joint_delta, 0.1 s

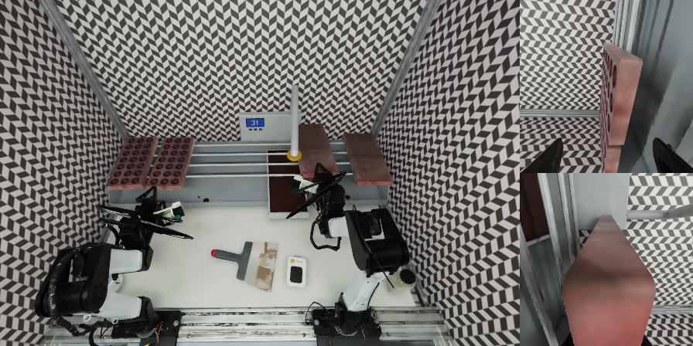R joints 5 101 36 67 3 -90, 472 -268 191, 100 4 1, -1 -1 100, 24. L joints 5 84 14 66 6 86, 375 323 161, 100 -1 -8, -8 -8 -99, 80. Camera -112 -53 879, 64 1 -77, -1 -100 -1

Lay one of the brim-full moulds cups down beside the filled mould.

R656503525479683514476 L479316514168492353500
